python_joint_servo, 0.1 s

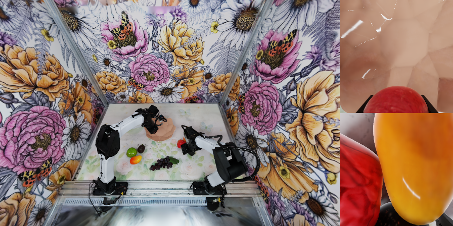R joints 21 88 44 -37 1 5, 246 -207 18, 15 4 -99, 29 -96 0, 89. L joints -32 118 98 -57 0 19, 378 70 89, 18 -11 -98, -77 -63 -7, 58. Camera -131 -58 889, 65 0 -76, 0 -100 0
right.servo_j([0.372, 1.528, 0.760, -0.649, 0.024, 0.087])
right.gripper.move(0.089)
left.servo_j([-0.550, 2.058, 1.704, -0.996, -0.004, 0.330])
left.gripper.move(0.058)

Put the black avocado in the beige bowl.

right.gripper.move(0.088)
left.servo_j([-0.524, 2.158, 1.742, -0.848, 0.053, 0.610])
left.gripper.move(0.017)
